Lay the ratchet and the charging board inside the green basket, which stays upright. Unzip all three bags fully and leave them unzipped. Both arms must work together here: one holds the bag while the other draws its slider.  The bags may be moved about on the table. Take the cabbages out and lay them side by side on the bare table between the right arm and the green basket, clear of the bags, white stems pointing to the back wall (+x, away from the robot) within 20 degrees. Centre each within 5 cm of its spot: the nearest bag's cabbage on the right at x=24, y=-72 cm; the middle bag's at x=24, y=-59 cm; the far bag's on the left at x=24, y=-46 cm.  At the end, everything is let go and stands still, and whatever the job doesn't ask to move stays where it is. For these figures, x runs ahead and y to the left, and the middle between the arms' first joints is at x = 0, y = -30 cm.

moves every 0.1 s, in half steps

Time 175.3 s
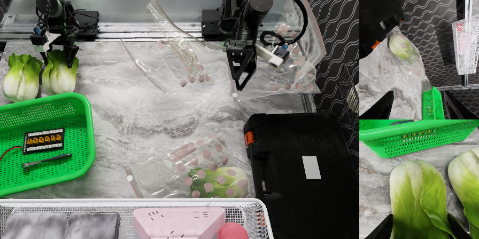C568 R400663366491563423401499511070 L540632330478522405463408488073

hold
hold
hold
hold
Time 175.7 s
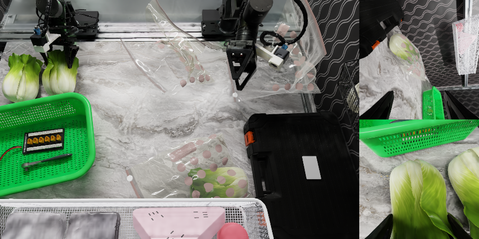C568 R400663367490564424401498511070 L540632330478522405463408488073

hold
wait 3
R502498500500498498516
R502498500500498498516
R504496498498498498512
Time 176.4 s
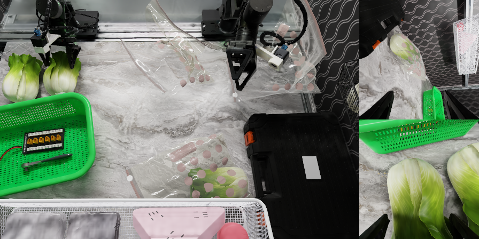C568 R399664367490566425401498512084 L540633330478522405462408487073

R508490494494498498500
R508488492494498498500
R506488492494498498500
R502488492494500498500
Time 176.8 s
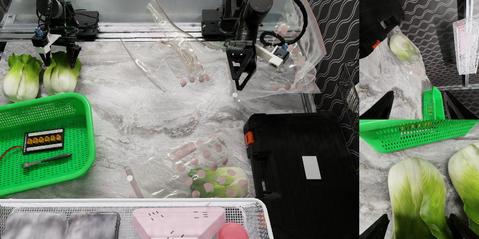C568 R399664368490566425401498511084 L540633330478522405462408487073

R502490492494500498500
R502490494
R502492496
R502460510500500500500
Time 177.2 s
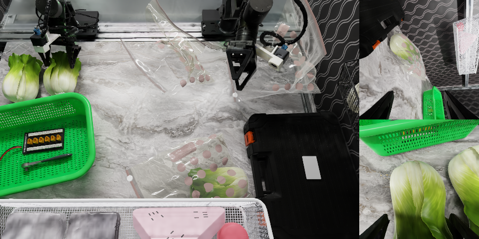C568 R400663367491564424401499511084 L540633330478522405462408487073

R500428524506500500500
R510394510512502500500
R512390496522504504500
R536420476534498510500
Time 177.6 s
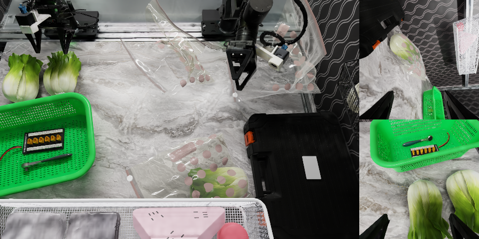C568 R404641365495564424400502508084 L540633330478522405462408487073

R560442462538490512500
R572476466532482512489
R574498476524478510489
R572514486520474510493
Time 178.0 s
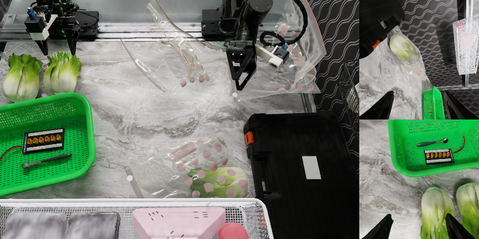C568 R417635357499575434400495496074 L540633330478522405462408487073

R550514496516480506500
R556510488512480506492
R564510484510476506492
R582510478512468508495
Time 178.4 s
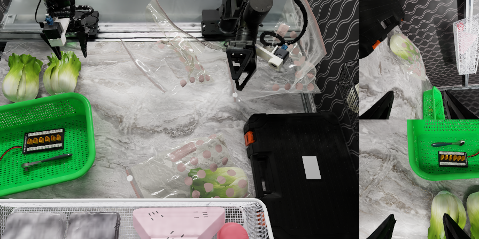C568 R427635354504578438401493485067 L540633330478522405462408487073

R560510484510476506500
R562508484508474504491
R566506484508472504492
R584508478510466506495
